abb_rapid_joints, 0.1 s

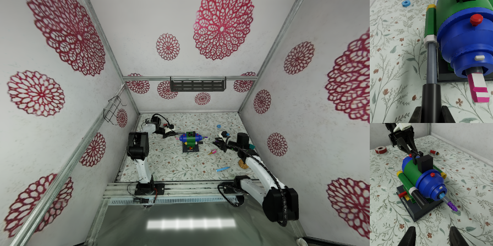R joints 2 56 32 -11 -49 -25, 268 -168 191, 53 77 -36, 82 -57 0, 35. L joints -2 114 78 -39 55 82, 398 151 106, 12 -83 -55, -99 -4 -16, 20. Camera -137 65 878, 65 -1 -76, -2 -100 0
T_ROB_R: MoveAbsJ [1.7,55.8,32.1,-10.6,-48.9,-25.2], vmax, fine, tool0;
T_ROB_R: g_MoveTo 34.7;
T_ROB_L: MoveAbsJ [-1.9,113.6,78.0,-38.9,55.2,81.6], vmax, fine, tool0;
T_ROB_L: g_MoveTo 20.2;

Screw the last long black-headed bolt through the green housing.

T_ROB_R: g_MoveTo 35.4;
T_ROB_L: MoveAbsJ [-1.9,113.6,78.0,-38.9,55.2,81.4], vmax, fine, tool0;
T_ROB_L: g_MoveTo 0.0;
